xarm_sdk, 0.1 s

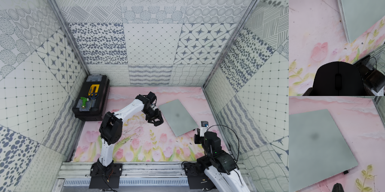R 198 -296 165, 85 -6 -52, -2 -100 9, 0. L 277 -45 136, -27 -59 -76, 8 -80 60, 56. Camera -105 61 907, 63 -1 -78, -1 -100 0
right.set_servo_cartesian([198.1, -296.4, 164.6, 170.1, -58.3, 7.4])
right.set_gripper_position(0)
left.set_servo_cartesian([277.1, -44.9, 136.2, 141.8, 15.0, -6.0])
left.set_gripper_position(523)

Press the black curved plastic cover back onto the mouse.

right.set_servo_cartesian([202.7, -323.7, 165.6, 173.8, -55.9, 3.4])
left.set_servo_cartesian([291.6, -67.6, 128.7, 144.4, 6.2, -9.3])
left.set_gripper_position(141)
